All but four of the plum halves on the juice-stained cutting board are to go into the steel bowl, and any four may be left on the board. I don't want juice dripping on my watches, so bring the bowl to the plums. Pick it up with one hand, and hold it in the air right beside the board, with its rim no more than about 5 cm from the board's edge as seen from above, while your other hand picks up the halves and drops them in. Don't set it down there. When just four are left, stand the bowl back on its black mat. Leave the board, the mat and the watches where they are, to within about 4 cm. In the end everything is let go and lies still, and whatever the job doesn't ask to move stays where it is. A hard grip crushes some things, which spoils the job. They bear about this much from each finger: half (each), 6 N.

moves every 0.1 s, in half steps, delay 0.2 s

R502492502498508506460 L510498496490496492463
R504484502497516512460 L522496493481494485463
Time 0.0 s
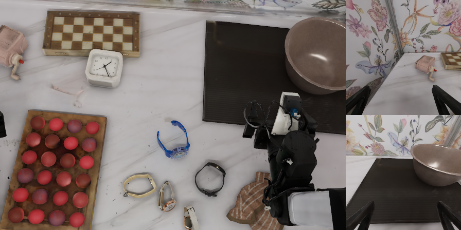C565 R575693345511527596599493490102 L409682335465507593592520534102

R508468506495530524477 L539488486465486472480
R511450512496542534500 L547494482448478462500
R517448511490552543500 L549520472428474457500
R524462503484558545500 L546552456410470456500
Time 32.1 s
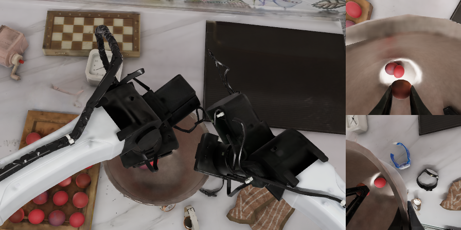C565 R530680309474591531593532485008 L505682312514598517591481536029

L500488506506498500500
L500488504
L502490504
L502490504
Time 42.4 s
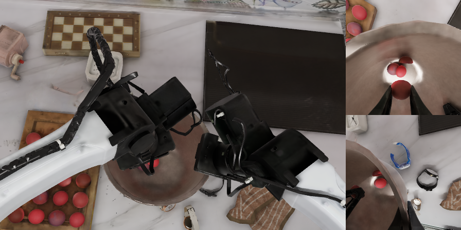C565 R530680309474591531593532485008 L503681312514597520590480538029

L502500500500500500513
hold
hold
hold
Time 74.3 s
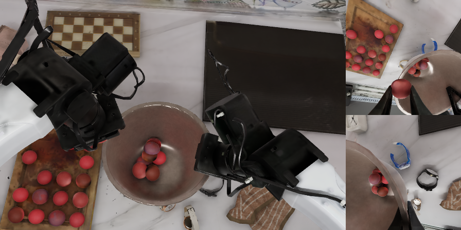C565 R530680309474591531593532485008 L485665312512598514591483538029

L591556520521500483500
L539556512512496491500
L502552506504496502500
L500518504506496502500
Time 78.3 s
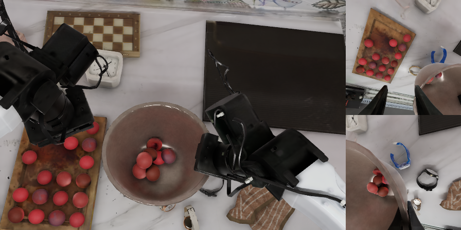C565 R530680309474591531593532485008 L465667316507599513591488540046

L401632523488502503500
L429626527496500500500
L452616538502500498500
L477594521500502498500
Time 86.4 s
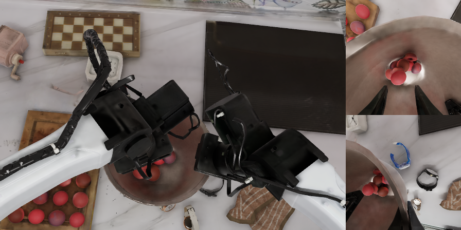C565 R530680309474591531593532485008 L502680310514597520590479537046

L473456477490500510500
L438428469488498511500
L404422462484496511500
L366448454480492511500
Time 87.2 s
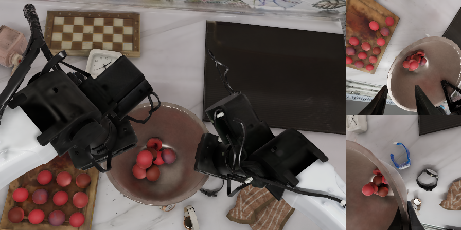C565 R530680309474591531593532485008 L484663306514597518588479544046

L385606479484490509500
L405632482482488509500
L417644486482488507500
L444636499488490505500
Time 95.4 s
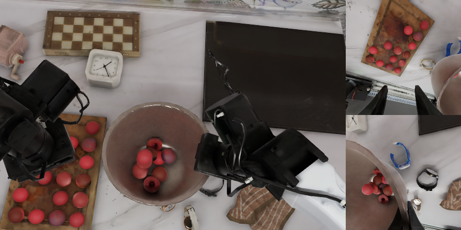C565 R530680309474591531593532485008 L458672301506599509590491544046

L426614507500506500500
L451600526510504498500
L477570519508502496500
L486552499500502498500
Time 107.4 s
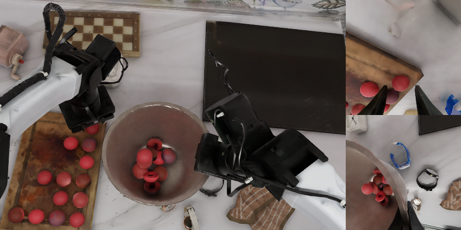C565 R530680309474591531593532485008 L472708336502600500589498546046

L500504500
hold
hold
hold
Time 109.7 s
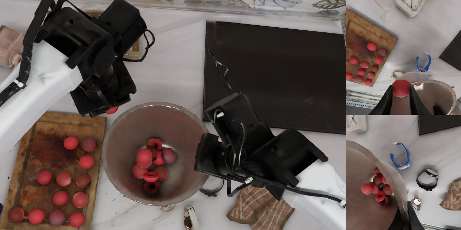C565 R530680309474591531593532485008 L488668327510599512588486545028

L581544480523498481500
L528548497514496489500
L496536502510496498500
L496500504512498497500
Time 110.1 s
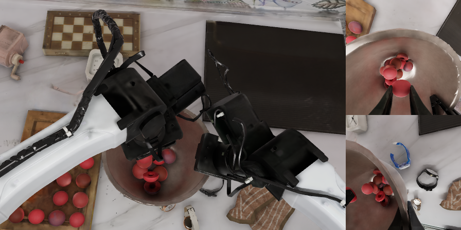C565 R530680309474591531593532485008 L505677313513598515590482541028

L500478506514500493500
L502472506512500493500
L500474504512500495500
L500474504510500496500
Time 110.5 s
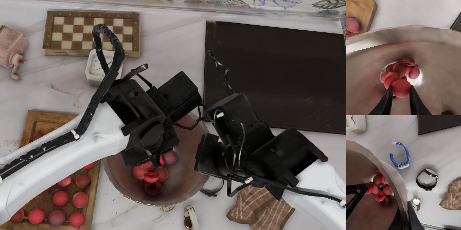C565 R530680309474592531594531484008 L505683313511598515589484542028

L500474504510500496500
L500476502510500496500
L500484502506500498500
L500494502
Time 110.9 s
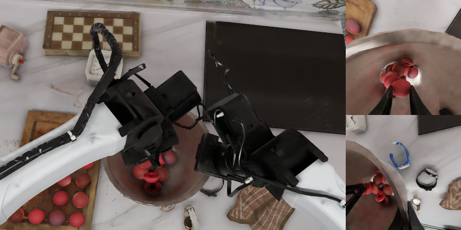C565 R530680309474592531594532484008 L504681314512598517589481542028

hold
L502504500
L502504500
L502504500
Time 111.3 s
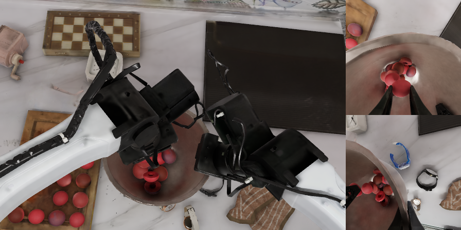C565 R530680309474592531594532485008 L504679314513597520589479542028

L502504500
L502504500
L502504500
L502504500
L502504500
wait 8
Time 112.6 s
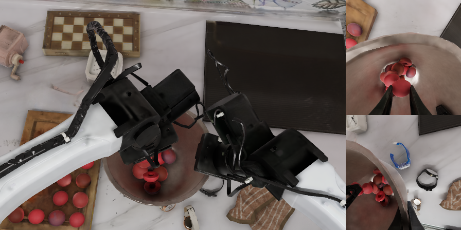C565 R530680309474591531594532485008 L504679314513597520589480542028

L502500500500500500521
L502500500500500500521
L500500500500500500513
hold
hold
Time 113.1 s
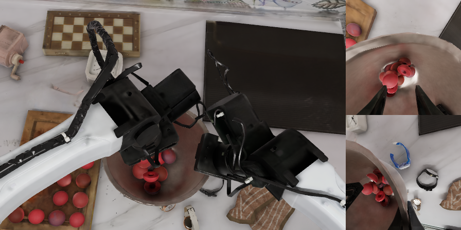C565 R530680309474591531594532485008 L505679314513597520589479542048

hold
L484476491496500504500
L469452481490502510500
L434428495486498511500
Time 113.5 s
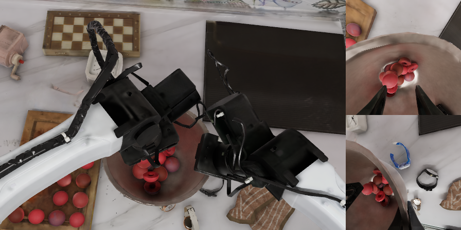C565 R530680309474591531594532485008 L505679314513597520589479542048

L400422509482496509500
L361456533478490509500
L342480547478484507500
L356520551484480503500
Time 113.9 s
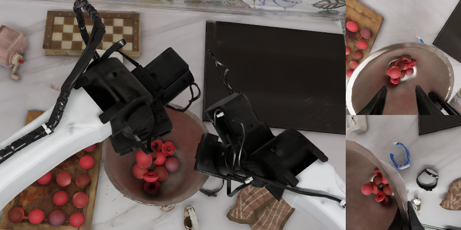C565 R530680309474591531594532485008 L498669317511598517588482545048

L378550550490480498500
L427598525488478501500
L469628515488474499500
L501628512492482496500
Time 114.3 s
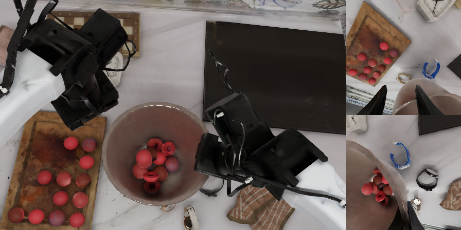C565 R530680309474591531594532485008 L474675327504600508580492560048

L515622517496486494500
L510594506496492496500
L499570488492496500500
L497536484494498500500
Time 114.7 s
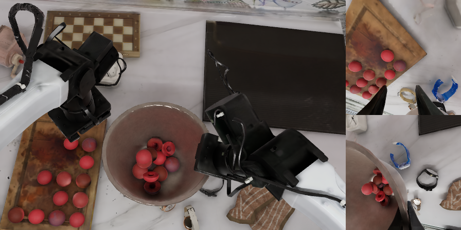C565 R530680309474591531594532485008 L471695327501600502574498567048

L498518490
L498510492
L498510490
L497510488
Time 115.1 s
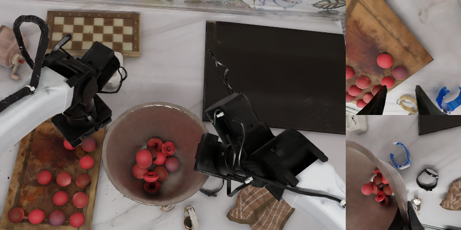C565 R530680309474591531594532485008 L471700327501600501574499568048

L497510488
L495508488
L498506492
L500502496
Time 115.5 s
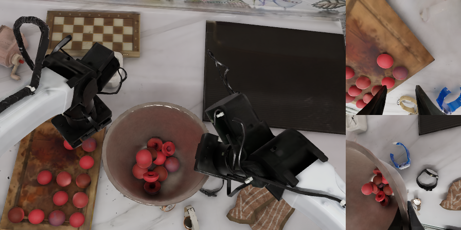C565 R530680309474591531594532485008 L471701327501600500573499568048

hold
hold
hold
L506526508504500498500
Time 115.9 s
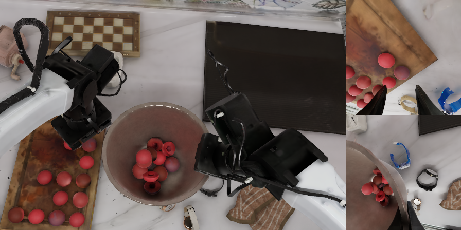C565 R530680309474591531594532485008 L471701326501600499573500568048

L513550515508500496500
L508562510504500498500
L504558506
L500534504500500500500
L498516500
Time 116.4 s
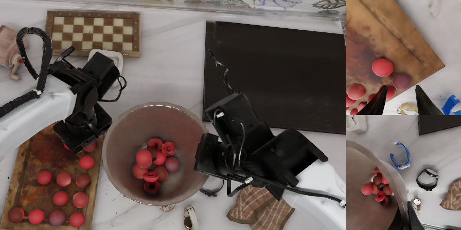C565 R530680309474591531594532485008 L471707326501600499573500568048

L500506502500500500481
L500504500500502500481
L500502500500502500488
hold
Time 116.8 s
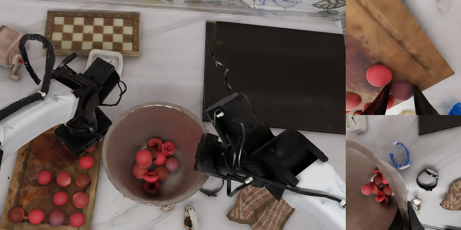C565 R530680309474591531594532485008 L470711326501600499573500568041

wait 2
L494480490496502502500
L487456479490500506500
L487414477490504506500
L489374484494506504500
L492334490506516498500
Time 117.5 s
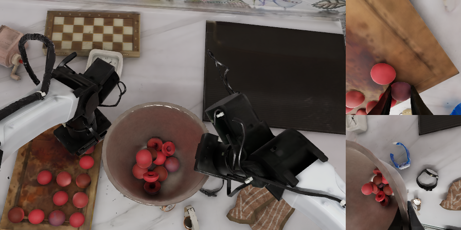C565 R530680309474591531594532485008 L470710324499600496573503568030

L487308487512526495500
L503298478518526493500
L521302473520524493500
L572350463526520491500
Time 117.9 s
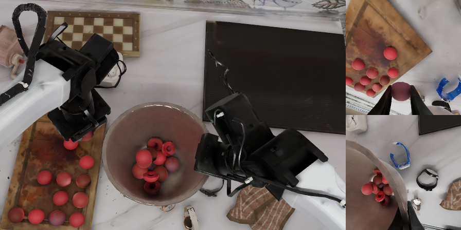C565 R530680309474591531594532485008 L471689326502600499577499564030

L616394457530520491500
L646448447531520489500
L658478453533518484500
L619524478527508485500
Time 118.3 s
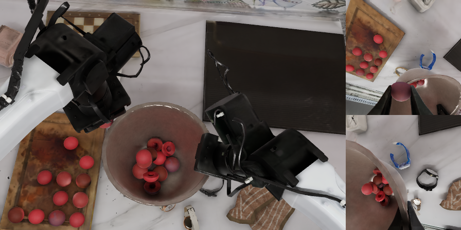C565 R530680309474591531594532485008 L486668320509599512585486551030

L584558502521500485500
L529570513510494496500
L499552512506494502500
L499516512508496500500
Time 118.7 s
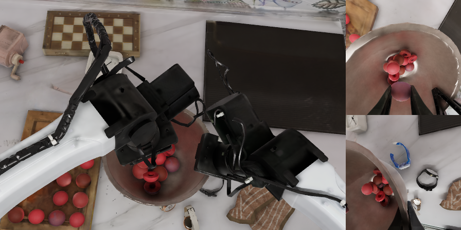C565 R530680309474591531594532485008 L504675311514598516589480540030

L501498512510498500500
L503486514510498498500
L503486514510498498500
L501486512508498498500
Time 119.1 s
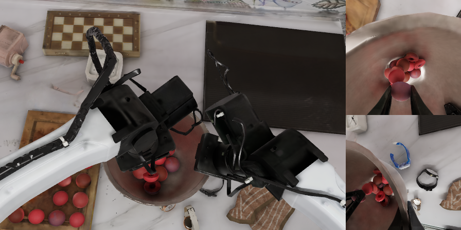C565 R530680309474591531594532485008 L503681310512598515589482541030

L501486512508498498500
L500486510508498498500
L500486508506498498500
L500488504
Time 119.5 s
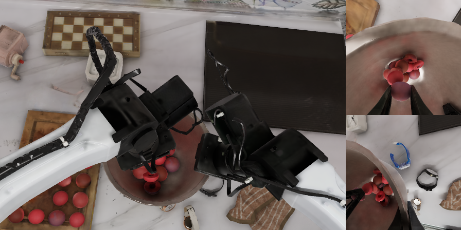C565 R530680309474591531594532485008 L503681311512598517589482541030

L500488502
L500490500
L500490500
L500490500
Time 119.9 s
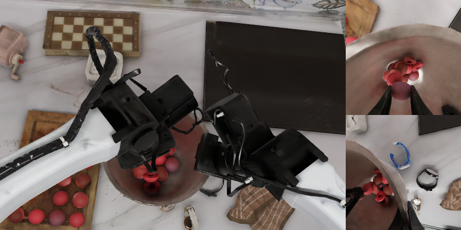C565 R530680309474591531594532485008 L503681312512597519589481541030

L500494500
hold
hold
hold
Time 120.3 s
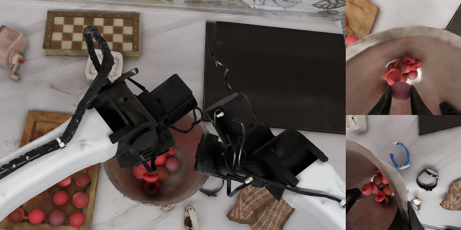C565 R530680309474591531594532485008 L503679312513597520589480541030

L502500498500500500517
L502500500500500500517
L500500500500500500510
hold
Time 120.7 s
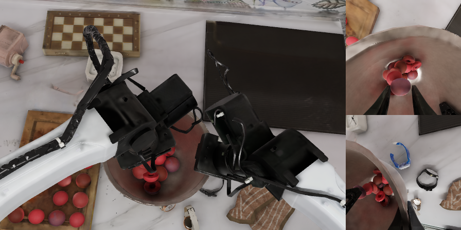C565 R530680309474591531594532485008 L503679312513597520589480541037

hold
hold
L486474491494502506500
L469450481490502510500
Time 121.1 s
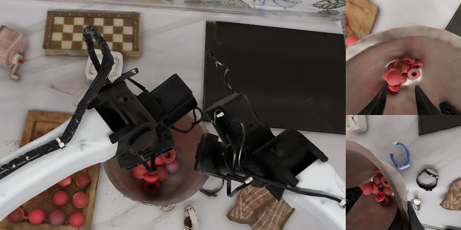C565 R530680309474591531594532485008 L503679312513597520589480541046

L432428497486508511500
L392432511481512513500
L351462533479510513500
L336484544478510511500
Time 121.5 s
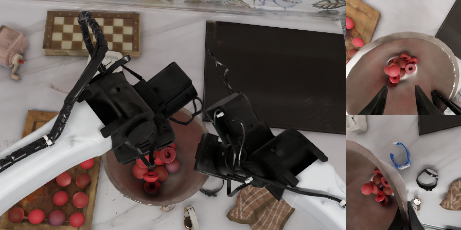C565 R530680309474591531594532485008 L502671312514597520589479541046

L350534547482510509500
L370576550484510507500
L406630534480508509500
L435658529480504507500
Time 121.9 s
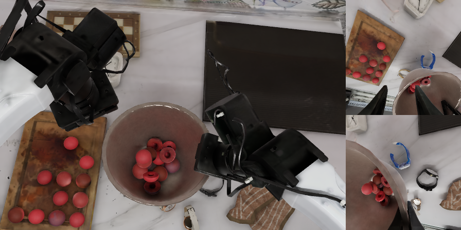C565 R530680309474591531594532485008 L478665323510598516588484545046

L469654527486504505500
L487646531492504500500
L493616514490502500500
L488592491486502503500
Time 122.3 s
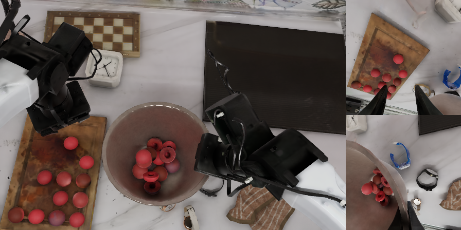C565 R530680309474591531594532485008 L462688327502600505588495547046

L489558486486502503500
L493540488488502501500
L494530492490502500500
L494530490488502501500
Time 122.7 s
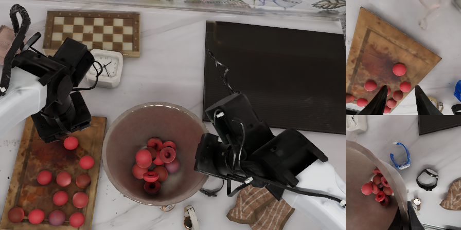C565 R530680309474591531594532485008 L461698327501600503588497547046

L493530488488500501500
L493530486488500501500
L493526488488500501500
L496518490492502500500
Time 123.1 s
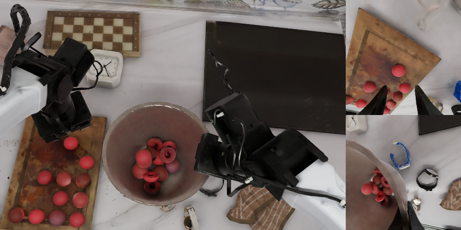C565 R530680309474591531594532485008 L461699327502600503588497547046

L500506494
L500500496
hold
hold
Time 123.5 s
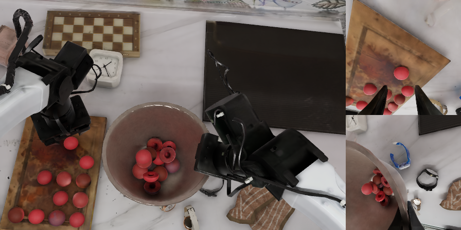C565 R530680309474591531594532485008 L460702326501600499589500546046

L502522508504500500500
L507546518508500498500
L505556514506500498500
L502554508504500500500
L500534506502500500500
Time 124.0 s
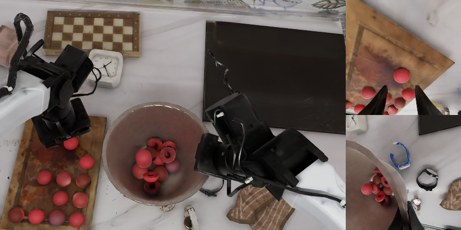C565 R530680309474591531594532485008 L460705326502600498589499546046

L500518504502500500500
L502508506502500500481
L500504504502498500481
L500504504500500500489
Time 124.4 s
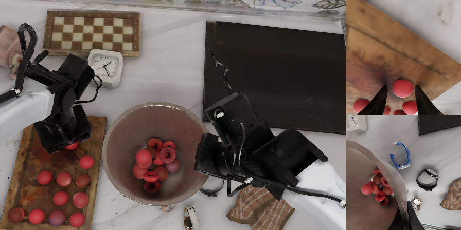C565 R530680309474591531594532485008 L460711325501600498589500546043

L500504504
L500504504
L500504504
L496480492496498502500
L489458480490498504500
L493414476490498504500
L499374480494500502500
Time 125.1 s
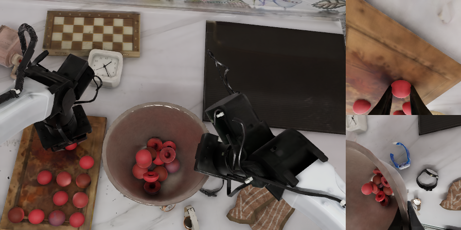C565 R530680309474591531594532485008 L460711325501600497589501546029

L513332481504500498500
L525304473512502493500
L550300464518500491500
L574310456520498491500
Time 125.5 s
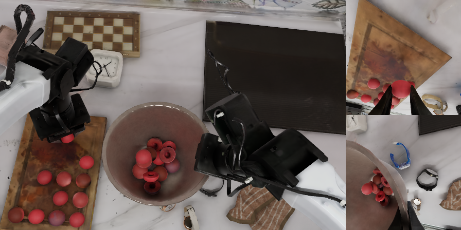C565 R530680309474591531594532485008 L461696326500600496589502546029

L616358453524496489500
L644400453527492487500
L662454450527492485500
L670484458529492483500
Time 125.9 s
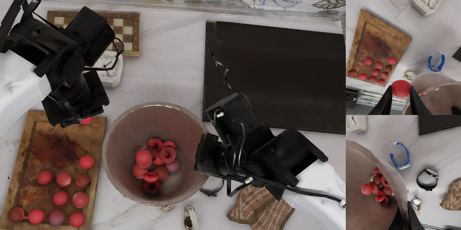C565 R530680309474591531594532485008 L476669323509599510590488542029

L637532482523494485500
L606560505521496485500
L544566508512496493500
L504558504504494502500
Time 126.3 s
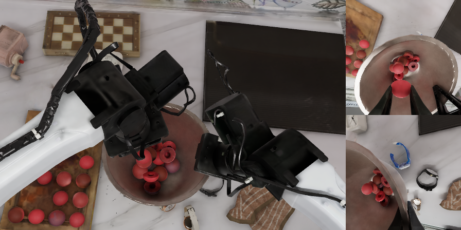C565 R530680309474591531594532485008 L501670312515597517591480536029

L500526502506496502500
L504502506508496498500
L508488508510498496500
L506486508508498498500
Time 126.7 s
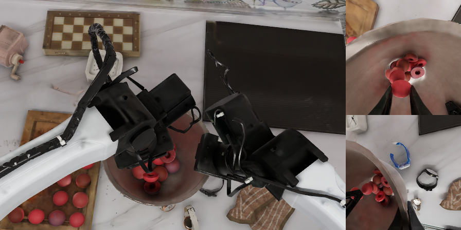C565 R530680309474591531594532485008 L502680311512598516591482537029

L504488504508498498500
L504488504508498498500
L504488504506498498500
L500488502
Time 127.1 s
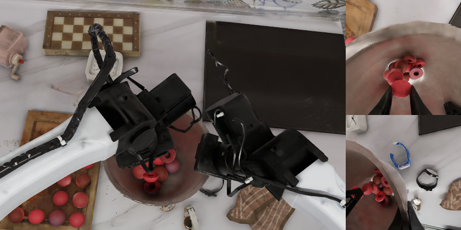C565 R530680309474591531594532485008 L503680312513598517591481537029

L500490500
L500490500
L502490498
L500490498
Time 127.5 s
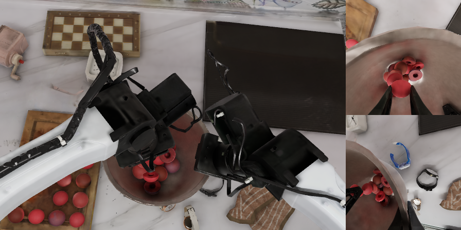C565 R530680309474591531594532485008 L503680313513597519590481538029

L500490498
L500494498
hold
hold
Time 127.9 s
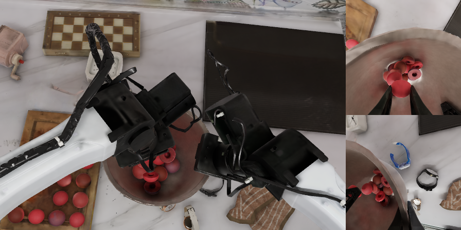C565 R530680309474591531594532485008 L503679312514597520590480538029

hold
hold
L500502500500500502518
L500502500500500502518
L500502500500500500511
